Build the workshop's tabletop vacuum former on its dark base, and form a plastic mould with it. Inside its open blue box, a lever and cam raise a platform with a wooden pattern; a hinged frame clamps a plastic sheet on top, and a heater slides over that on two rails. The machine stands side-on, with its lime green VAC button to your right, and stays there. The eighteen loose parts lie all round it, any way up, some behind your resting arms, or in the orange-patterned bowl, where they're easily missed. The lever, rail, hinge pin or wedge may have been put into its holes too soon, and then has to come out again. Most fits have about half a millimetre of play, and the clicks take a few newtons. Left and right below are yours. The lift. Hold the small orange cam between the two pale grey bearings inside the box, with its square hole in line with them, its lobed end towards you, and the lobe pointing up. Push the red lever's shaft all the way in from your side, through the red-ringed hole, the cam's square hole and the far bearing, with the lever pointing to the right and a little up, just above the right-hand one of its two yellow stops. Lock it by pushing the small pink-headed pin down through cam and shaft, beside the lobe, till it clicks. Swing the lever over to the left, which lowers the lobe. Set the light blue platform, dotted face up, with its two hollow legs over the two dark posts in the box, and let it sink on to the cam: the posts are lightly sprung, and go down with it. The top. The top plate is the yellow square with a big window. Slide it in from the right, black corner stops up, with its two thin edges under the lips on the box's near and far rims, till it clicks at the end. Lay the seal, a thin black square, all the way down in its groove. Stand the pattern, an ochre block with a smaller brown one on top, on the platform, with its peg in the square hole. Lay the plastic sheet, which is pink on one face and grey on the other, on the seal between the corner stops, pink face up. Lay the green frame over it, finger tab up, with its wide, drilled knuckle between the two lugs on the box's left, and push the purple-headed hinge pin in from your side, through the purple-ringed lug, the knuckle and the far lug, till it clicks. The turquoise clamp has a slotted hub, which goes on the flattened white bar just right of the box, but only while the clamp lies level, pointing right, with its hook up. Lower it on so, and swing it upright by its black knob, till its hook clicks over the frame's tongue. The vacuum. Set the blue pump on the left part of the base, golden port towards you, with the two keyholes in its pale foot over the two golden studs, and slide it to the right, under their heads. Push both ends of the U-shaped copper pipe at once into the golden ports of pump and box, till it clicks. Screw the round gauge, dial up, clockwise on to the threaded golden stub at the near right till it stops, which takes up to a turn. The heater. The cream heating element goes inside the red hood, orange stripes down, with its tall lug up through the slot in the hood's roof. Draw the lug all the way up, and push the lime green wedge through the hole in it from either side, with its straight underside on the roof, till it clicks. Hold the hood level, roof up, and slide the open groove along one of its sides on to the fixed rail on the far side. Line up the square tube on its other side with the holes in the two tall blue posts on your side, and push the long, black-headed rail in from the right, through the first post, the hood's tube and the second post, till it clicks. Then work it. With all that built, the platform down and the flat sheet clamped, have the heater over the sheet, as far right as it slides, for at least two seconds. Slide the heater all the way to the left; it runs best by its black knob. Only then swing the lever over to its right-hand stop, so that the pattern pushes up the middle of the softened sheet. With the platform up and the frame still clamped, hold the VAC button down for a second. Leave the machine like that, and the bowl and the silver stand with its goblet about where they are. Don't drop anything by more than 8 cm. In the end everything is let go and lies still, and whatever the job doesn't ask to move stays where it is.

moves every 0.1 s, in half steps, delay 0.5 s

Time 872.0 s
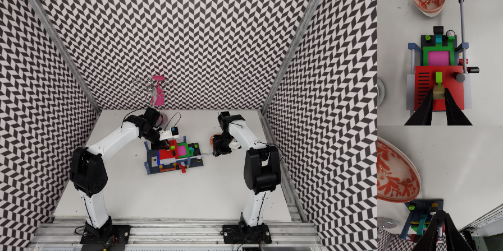C551 R537700363473596489519494402015 L476685368548587508515501401020

R489500501
R489500501
R485500499
R485500501
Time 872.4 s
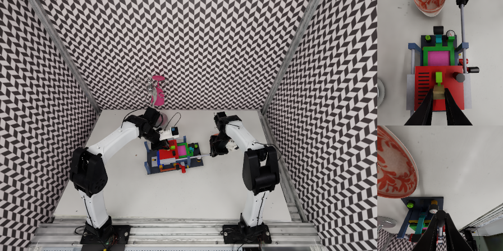C551 R533700363473596489519494402015 L476685368548587508515501401020

R491500501
R495500502
R499500502
R501500503
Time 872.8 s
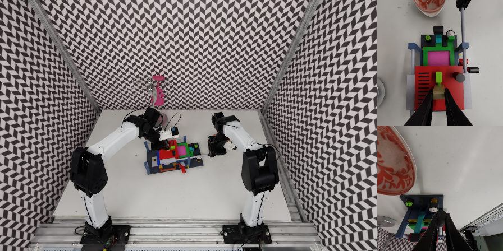C551 R531700362473596489518494402015 L476685368548587508515501401020

hold
hold
hold
hold
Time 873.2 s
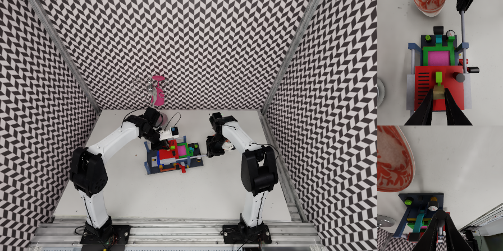C551 R529700362473596489518494402015 L476685368548587508515501401020

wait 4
R491500501
R481500500
R471500499
R467500497
R465500497
R465502497
R465502497
R465502497
R467502497
R463502498
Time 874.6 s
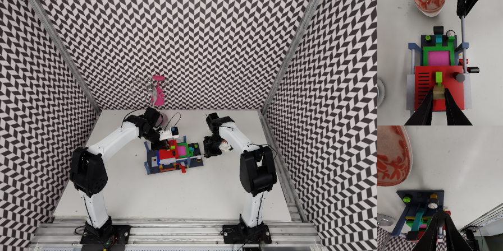C551 R525700362473596489518494402015 L476685368548587508515501401020

R459502497
R453502495
R449502493496500505490
R444502491496500507490
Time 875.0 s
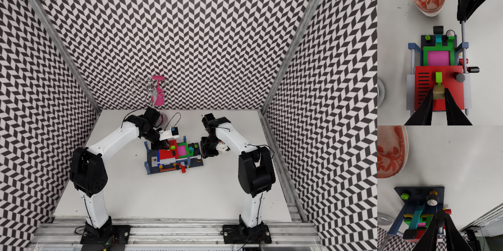C551 R522700361474596490518495402015 L476685368548587508515501401020

R441502493494500511490
R446502492494500513490
R453502495494498513490
R469502498492500510490
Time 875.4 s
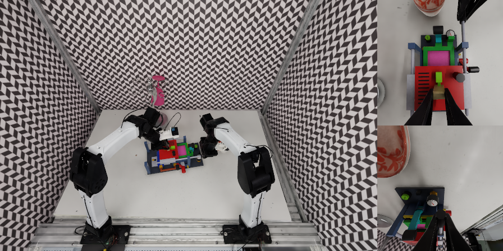C551 R522700361478597491517495402015 L476685368548587508515501401020

R473502499492500510490
R475502500494498511490
R475502498494498511490
R478502497494500511490
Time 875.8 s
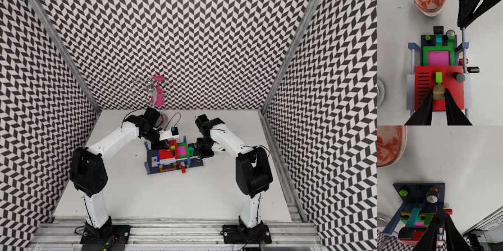C551 R518700360479597492517496402015 L476685368548587508515501401020

R482500498495500509490
R482500498497500509490
R484500499497500509490
R484500499497500509490
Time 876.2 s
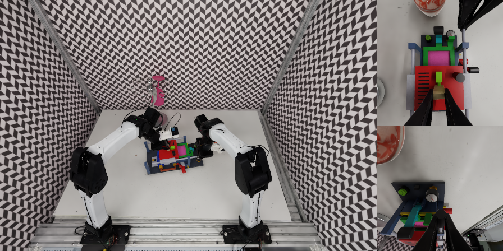C551 R517700360479597491518495402015 L476685368548587508515501401020

R484500499497500508490
R485500499497500508490
R485500499499500508490
R485500499499500508490
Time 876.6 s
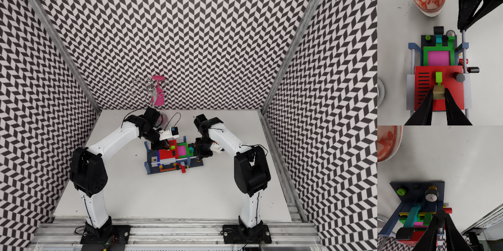C551 R517700360478597490518494402015 L476685368548587508515501401020

R489500501500498506490
R494500500
hold
hold
R504500501
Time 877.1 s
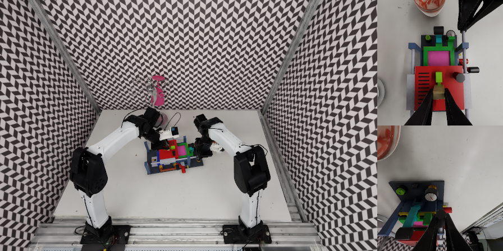C551 R516700360477597489517493402015 L476685368548587508515501401020

R506500502
R508500503
R508500503
R508500503
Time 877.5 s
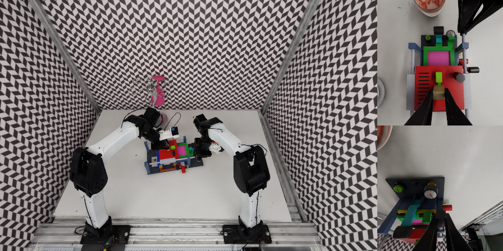C551 R514700359474596488518493402015 L476685368548587508515501401020

R508500503
R508500503
R506500502
R504500501 L500502500
hold
R502500501
hold
R500500500502500494490
R496500499
R494500498
R494500498
R494500498
R494500498
R494500498
R494500500
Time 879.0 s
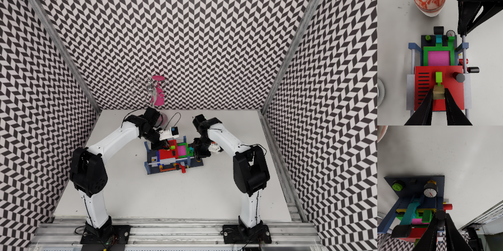C551 R513700359473596488518493402015 L476685368548587508515501401020

R494500500
R492500499
R492500499
R494500500
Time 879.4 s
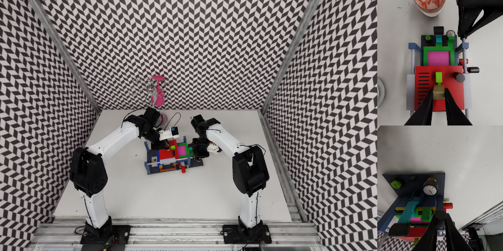C551 R511700359473596489518494402015 L476685368548587508515501401020

hold
hold
hold
R496500501
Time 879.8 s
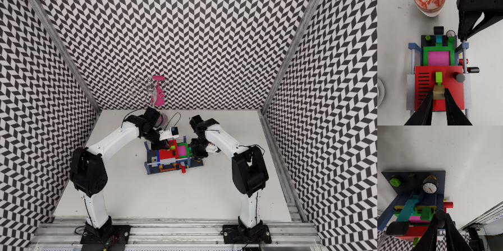C551 R510700359473596489518494402015 L476685368548587508515501401020

R496500501
R498500499501500498490
R496498501
R492498499
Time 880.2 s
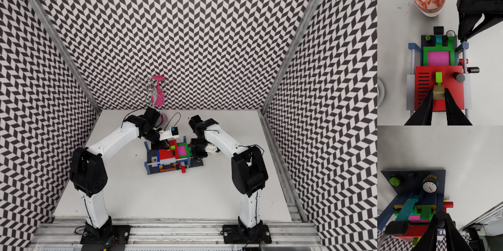C551 R509700359474596489518494402015 L476685368548587508515501401020

R490498499500500500490
R487498500
R484498499
R484498499
